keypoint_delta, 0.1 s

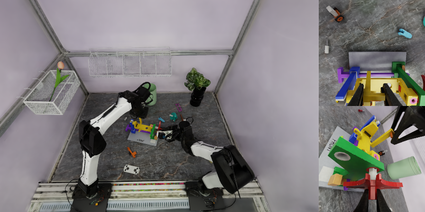R 19 753 429, -76 35 55, 15 -72 68, 14. L -112 715 504, 6 96 27, 97 0 -24, 27. Camera 878, 0 77 63, 100 0 0

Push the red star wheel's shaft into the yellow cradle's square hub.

R500500500501489510497510491 L500500500474500506526500494
